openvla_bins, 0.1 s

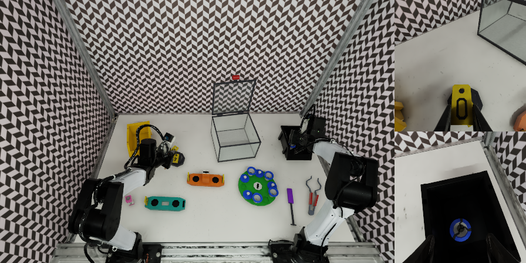R 489 29 973, 17 -7 98, 97 17 -15, 59. L -119 91 925, 42 -23 88, 85 45 -29, 25. Camera 886, -1 -63 -77

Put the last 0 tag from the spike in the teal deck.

128 128 128 128 128 128 161 128 129 125 121 124 140 59
